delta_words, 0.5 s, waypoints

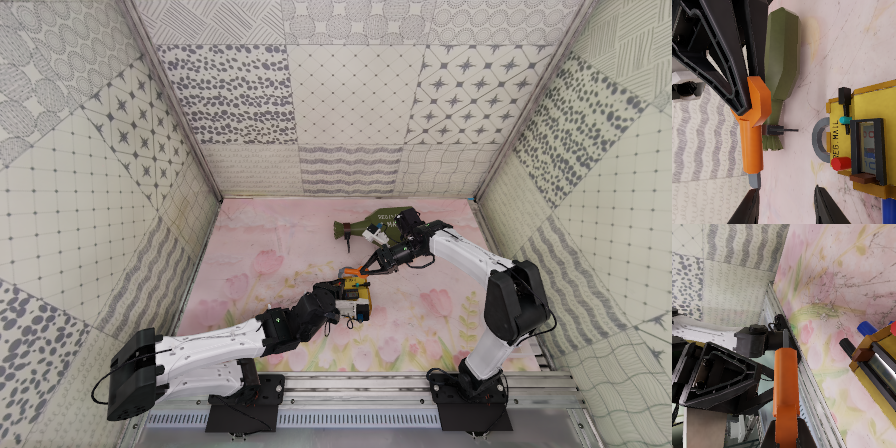R 83 682 387, -89 37 -28, 29 91 31, 10. L 16 695 343, 49 43 76, 6 85 -52, 34. Camera 882, 0 77 63, 100 0 0

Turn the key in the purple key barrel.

R left 4 down 12 near 7 tipnear 1 ccw 1 tipleft 3 close 10 L right 8 up 9 away 4 tipaway 4 open 1
